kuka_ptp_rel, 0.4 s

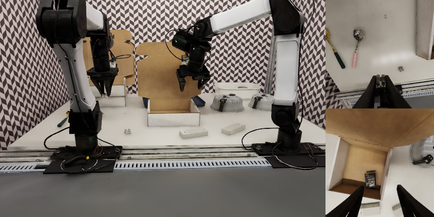R joints 51 95 78 -52 18 34, 281 -44 138, 44 6 -90, 22 -98 4, 69. L joints -4 72 61 -70 0 7, 226 286 133, 14 -2 -99, -20 -98 -1, 17. Camera -633 101 340, 95 -3 -30, -4 -100 0

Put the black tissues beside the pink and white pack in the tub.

R: PTP_REL {A1 1.76, A2 15.90, A3 15.49, A4 -8.65, A5 -4.58, A6 -0.60}
R: GRIP(69.4)
L: GRIP(0.0)
